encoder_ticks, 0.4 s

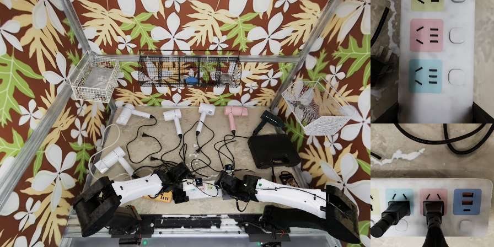R joints 60 68 35 -46 16 53, 138 -146 43, 30 2 -95, 9 -100 0, 0. L joints -53 79 35 -24 11 28, 142 61 27, 5 -41 -91, -99 -12 0, 78. Camera -108 68 887, 62 -1 -78, -1 -100 0
2730,2827,2452,1523,2226,2654,0,1442,2945,2451,1775,2178,2361,78

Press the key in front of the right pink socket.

2731,2840,2449,1533,2228,2655,0,1442,2945,2451,1774,2178,2361,69
